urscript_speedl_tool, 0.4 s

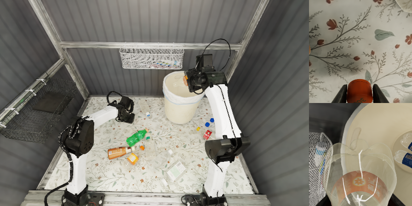R 189 438 577, -10 61 79, 32 77 -56, 59. L -184 766 536, 14 93 34, 96 -4 -28, 29. Camera 809, -1 74 68, 100 1 0

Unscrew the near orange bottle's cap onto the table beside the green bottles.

speedl(in_tool([0.000, 0.000, 0.002, 0.00, 0.00, 0.00]), a=5) # right
rq_move(201) # right
speedl(in_tool([0.000, 0.001, 0.000, 0.00, 0.00, 0.00]), a=5) # left
rq_move(255) # left
